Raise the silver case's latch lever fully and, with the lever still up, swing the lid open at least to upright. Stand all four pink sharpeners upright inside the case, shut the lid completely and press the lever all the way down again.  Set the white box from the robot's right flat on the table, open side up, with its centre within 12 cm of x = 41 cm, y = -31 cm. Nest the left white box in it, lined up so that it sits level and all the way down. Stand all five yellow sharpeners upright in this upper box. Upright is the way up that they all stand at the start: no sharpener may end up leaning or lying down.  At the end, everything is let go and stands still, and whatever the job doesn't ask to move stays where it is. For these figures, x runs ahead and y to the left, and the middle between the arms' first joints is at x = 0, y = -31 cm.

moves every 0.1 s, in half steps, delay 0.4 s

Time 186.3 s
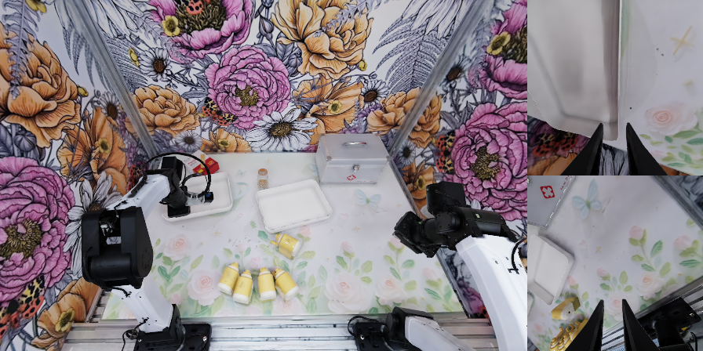C550 R595655320499594534571524434025 L425683360494598521519521404030

L498516501
L497532504
L497542504500498500500
L496534502
L496526504
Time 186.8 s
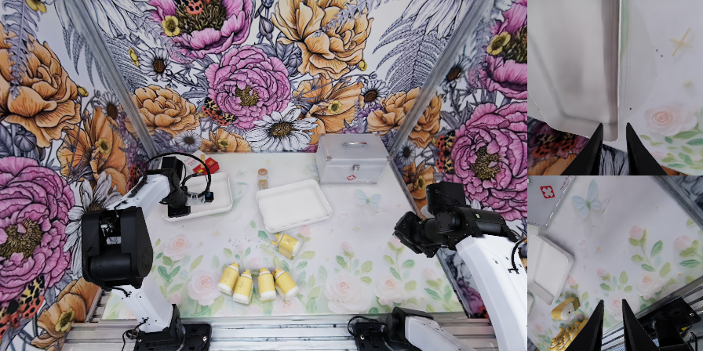C550 R595655320499594534571524434025 L425683360495598521519522404030

L495520507
L495522507
L495524503
L495522503
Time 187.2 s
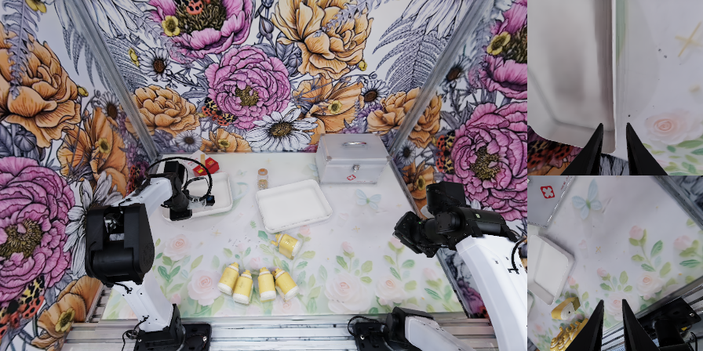C550 R595655320499594534571524434025 L425688360495598519519520404030

L495520503
L493520504
L494516501
L496510500
